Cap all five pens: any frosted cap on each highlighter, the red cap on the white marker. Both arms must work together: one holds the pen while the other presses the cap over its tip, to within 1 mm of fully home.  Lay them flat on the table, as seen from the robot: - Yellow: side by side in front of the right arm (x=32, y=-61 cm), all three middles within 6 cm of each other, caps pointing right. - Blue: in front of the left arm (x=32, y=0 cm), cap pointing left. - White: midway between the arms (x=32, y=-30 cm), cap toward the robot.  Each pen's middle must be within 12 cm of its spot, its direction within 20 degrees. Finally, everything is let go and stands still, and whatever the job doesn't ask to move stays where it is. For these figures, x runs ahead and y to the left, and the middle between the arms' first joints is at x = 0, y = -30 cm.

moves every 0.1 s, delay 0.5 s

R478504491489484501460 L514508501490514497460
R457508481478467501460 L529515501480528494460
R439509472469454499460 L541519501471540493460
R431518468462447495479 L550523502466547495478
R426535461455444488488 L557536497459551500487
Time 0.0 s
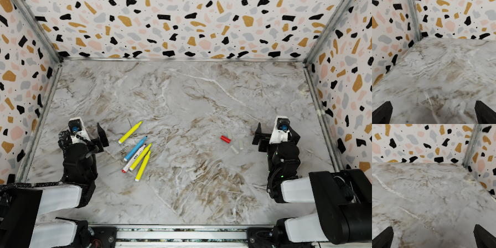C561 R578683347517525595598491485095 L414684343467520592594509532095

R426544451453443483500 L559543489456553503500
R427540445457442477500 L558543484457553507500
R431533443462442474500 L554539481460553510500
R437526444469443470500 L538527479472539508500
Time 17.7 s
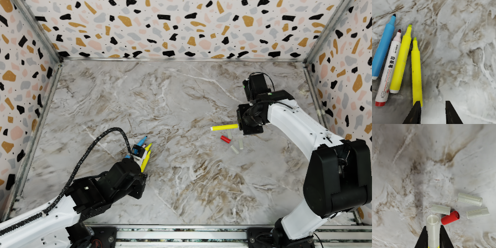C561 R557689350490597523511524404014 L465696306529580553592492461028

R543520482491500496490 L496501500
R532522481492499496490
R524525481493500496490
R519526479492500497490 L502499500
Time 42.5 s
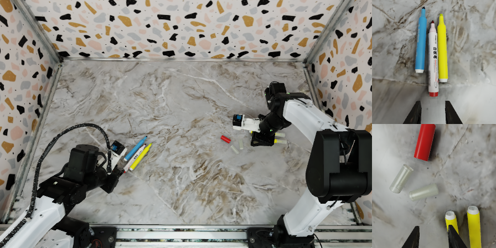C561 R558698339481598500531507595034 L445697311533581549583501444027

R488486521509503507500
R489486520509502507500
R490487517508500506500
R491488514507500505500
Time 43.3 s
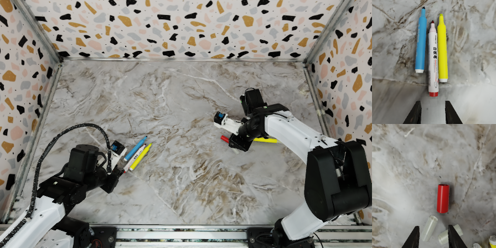C561 R542697339474596512552503586034 L445697311533581549583501444027

hold
hold
R497510504500501499495 L502509505
R494517507500502499495 L505516508
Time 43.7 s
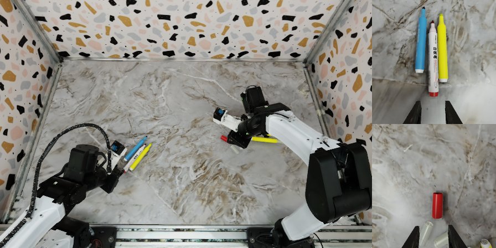C561 R540694342471594516551501586034 L445697311533581549583501444027

R494519507 L505515509
R497526504498503499500 L505512510
R497527501497502498500 L504507511504500499500
R498526498497502498500 L504503512505499499500
R499527494496501498500 L503504509504499499500
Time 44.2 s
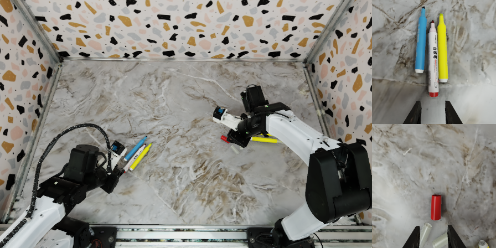C561 R540694343471594518552500585030 L445699311533581549583500444027

R500527492496501497500 L502503508504499499500
R501527492496501497500 L501504507503499500500
R501525492496500497500 L501503506
R501522491496500497500 L501504506
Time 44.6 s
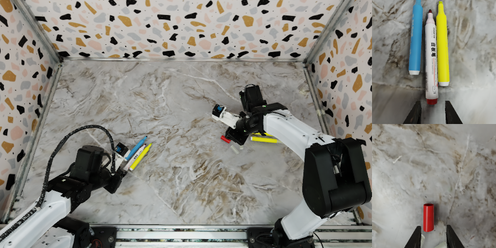C561 R539697347470593520554499584030 L446704311532582547582500443027

R501520491496500497500 L501506505
R502519490495500497500 L500506504
R502518490495500497500 L500504504
R502518490495500497500 L501500506
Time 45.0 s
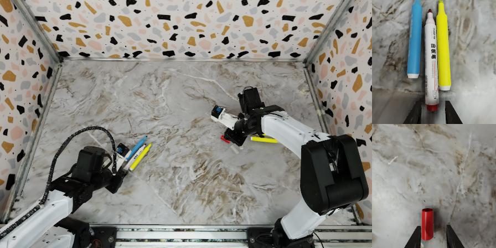C561 R539700347470593521554499584030 L446706312533582547582500443027

R502518490495500497500 L501499506
R502516491496500497500 L500499505
R502510494497501498500 L500499504
R501503498 L500500503
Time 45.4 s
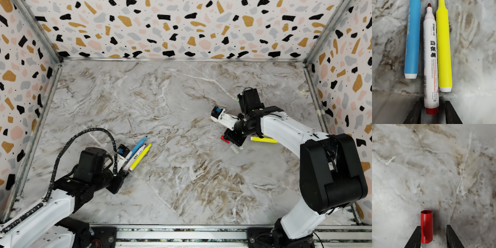C561 R538700347470593521554498584030 L446708312533582547582500443027

L500500502
hold
hold
hold
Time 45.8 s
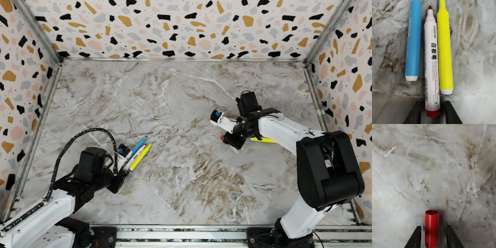C561 R539704345471594517554501584030 L446708313533581548582501443027

hold
hold
R500500500500499500470 L500500500500500500472
R500500500500499500470 L500500500500500500472
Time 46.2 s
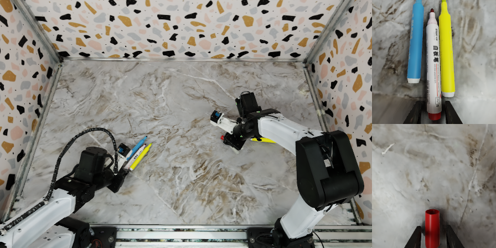C561 R539705345472594517555501584030 L446708313532581549583502444027

R500500500500499500485 L500500500500500500486
R500500500500499500485 L500500500500500500486
R500500500500500500485 L500500500500500500486
R500498500 L500499500
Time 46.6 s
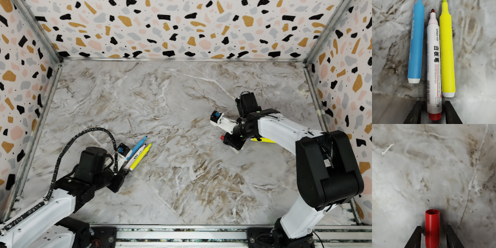C561 R539705345472594517555501584015 L446708313532581550583501444014

R500496500 L500498500
R498486500501498499490 L501489500499501499490
R497476501502496499490 L502480501
R486466504509486496490 L508469509495509493490
R475459508516477495490 L515460518491517487490
R462456510525465494490 L525460526483528480490
R456458513531457494490 L535464526477538475490
R454460516536452497490 L542468521472544474490
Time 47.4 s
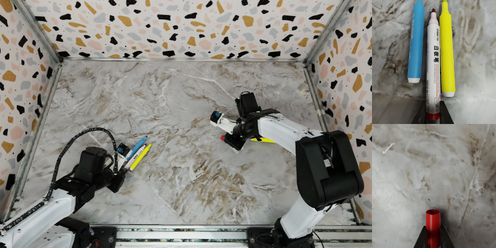C561 R539704344473595515554502584016 L446707313532581549583501444014

R451459520539450501490 L543465515470545473490
R449459520537454505490 L540467504473537477490
R446460515534458509490 L535470492475529481490
R449465508526469509490 L523476477481518486490
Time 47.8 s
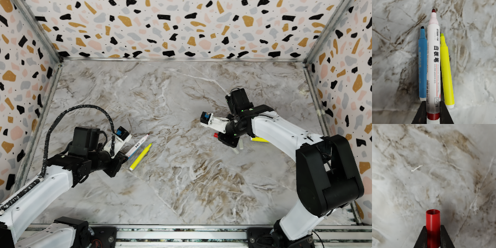C561 R528696343472593522526486595016 L450696325549582531572483433014

R453470503519479508490 L515480474485511490490
R468477502512488506490 L507484476489505493490
R480480505508494505490 L504486484492502494490
R490482509506497505490 L505487489494501494490
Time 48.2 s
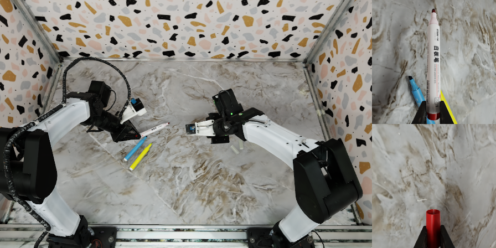C561 R514691345459586532483459589016 L461691340566574492539457419014

R492483509505498505490 L505488490494501494490
R493484509505499505490 L504489492495501495490
R493484509505499504490 L502492494496500497490
R494486508504499504490 L501497495496500498490
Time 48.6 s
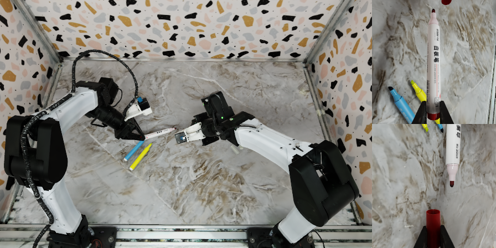C561 R504688343451581533469448580016 L463689336568571481531449420014

R496489505503500503490 L500500497
R499494502
R501497501 L499502500
R501498500
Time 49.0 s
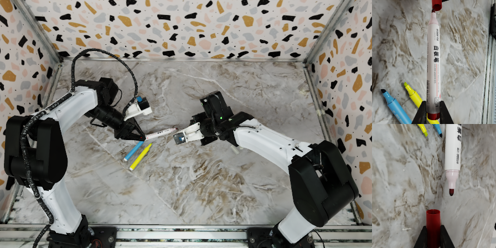C561 R504687344450579534469447579016 L464686334571568478527446420014

R502498500
R502498500
R502498500
hold
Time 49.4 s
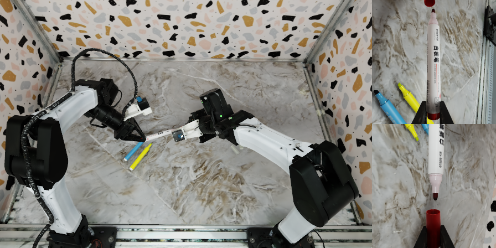C561 R502684345447577536470444577016 L465686333572566476526443422014

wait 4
R501502499
R500502499
R499501497
R497500496
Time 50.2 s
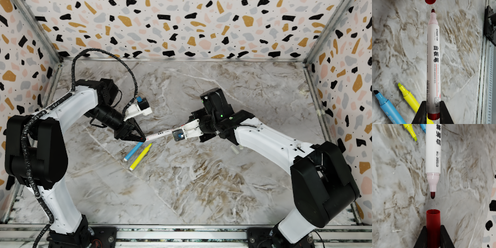C561 R502683346447576537470443576016 L465686333572566476526443422014

R494500495
R492501494
R491501495
R489501494
R491501496
R491501498
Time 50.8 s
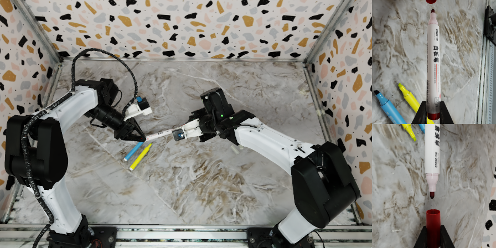C561 R502683346447576537471443577016 L465686333572566476526443422014

R489501497
R489501497
R491501497
R492501498
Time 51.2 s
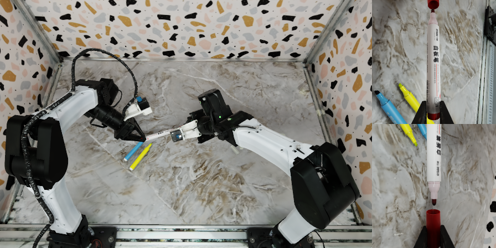C561 R501683344447576536472443577016 L465686333572566476526443422014

R493501498
R493501498
R493501498
R494501499
